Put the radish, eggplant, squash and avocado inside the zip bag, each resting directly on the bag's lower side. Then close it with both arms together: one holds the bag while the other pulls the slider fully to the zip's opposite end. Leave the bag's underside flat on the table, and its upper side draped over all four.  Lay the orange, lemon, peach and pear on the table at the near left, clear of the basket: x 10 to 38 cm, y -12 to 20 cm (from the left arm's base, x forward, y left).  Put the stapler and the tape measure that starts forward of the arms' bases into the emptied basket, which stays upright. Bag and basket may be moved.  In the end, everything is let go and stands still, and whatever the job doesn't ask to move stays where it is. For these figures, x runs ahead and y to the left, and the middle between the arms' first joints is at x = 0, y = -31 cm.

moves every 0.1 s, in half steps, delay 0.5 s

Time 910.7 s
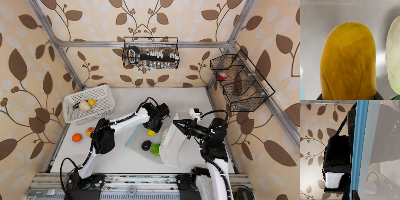C552 R529648334410503543502600498003 L506707352504599513590503456045

L513522491496500494500
L513520491496500494500
L511522491496500496500
L509524489496500496500
L509524489494500496500
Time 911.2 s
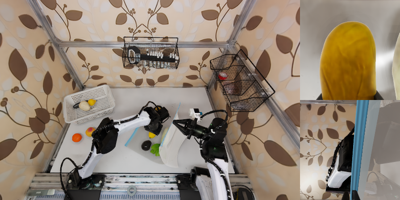C552 R529648334410503543502600498003 L507715352505599514590502456045

L507520488494500496500
L509514489496500496500
L507510490
L507508490
L507506490
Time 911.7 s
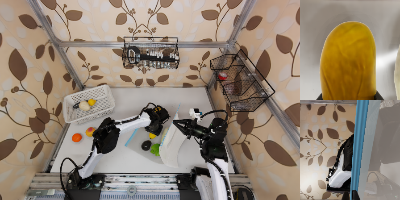C552 R529648334410503543502600498003 L508718353505599514590501456045

L507506488494500498516
L505506490494500498516
L503504492496500498511
L502502496
hold
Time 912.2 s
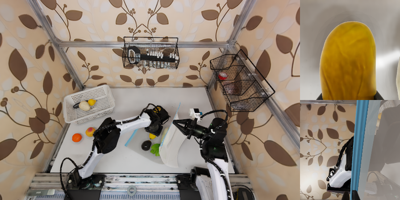C552 R529648334410503543502600498003 L508719353506599514590501456045

hold
hold
hold
hold
hold
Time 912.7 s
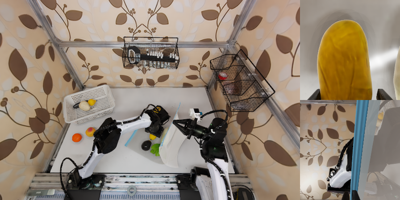C552 R529648334410503543502600498003 L509720351507599512590499456060

L498450500
L496402500
L473388510502506502533
L449396519502512504533
L419416519501518510517
L431434520500516508500
L427438525502518506500
L423444523504522508500
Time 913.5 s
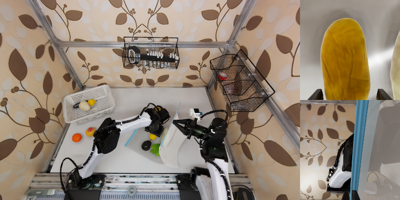C552 R529648334410503543502600498003 L509715351506599512590499456068

L411444526504526508500
L425446525504522506500
L426444529506522506500
L424446529506524508500
L412446530507528512500
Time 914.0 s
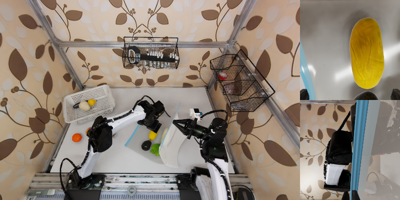C552 R529648334410503543502600498003 L498706355503599510586503449093

L423450525507522510500
L419450525507524510500
L417450523507526510500
L408446528507528512500
L419450525507522510500
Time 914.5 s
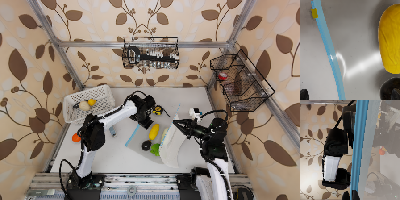C552 R529648334410503543502600498003 L486701360501600509581505441093

L419448525507522512500
L419448523507526512500
L409444526507528512500
L423444525509522509500
L421442525509524509500
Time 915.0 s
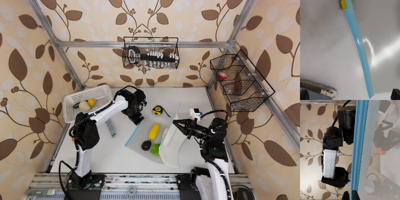C552 R529648334410503543502600498003 L471696366497599510573509432093

L421442525509526509500
L414436531509528509500
L426436529510522507500
L426434527511524509500
L423436525511526511500
